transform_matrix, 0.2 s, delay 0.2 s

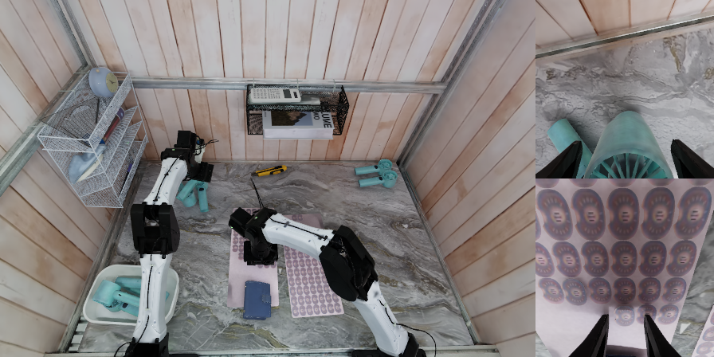R 288 40 19, 1 -1 -100, 1 -100 1, 37. L 614 276 83, 49 -4 -87, -19 -98 -6, 81. Camera -93 48 896, 64 -3 -76, -2 -100 3
right matrix: 1.000 0.009 0.010 0.288 0.009 -1.000 -0.005 0.040 0.010 0.005 -1.000 0.019; gripper: 0.037
left matrix: 0.849 -0.189 0.493 0.614 -0.192 -0.980 -0.044 0.276 0.492 -0.057 -0.869 0.083; gripper: 0.081

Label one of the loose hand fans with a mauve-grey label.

right matrix: 1.000 0.004 0.003 0.290 0.004 -1.000 -0.005 0.040 0.003 0.005 -1.000 0.013; gripper: 0.036
left matrix: 0.851 -0.188 0.490 0.613 -0.191 -0.981 -0.044 0.276 0.489 -0.056 -0.871 0.083; gripper: 0.080
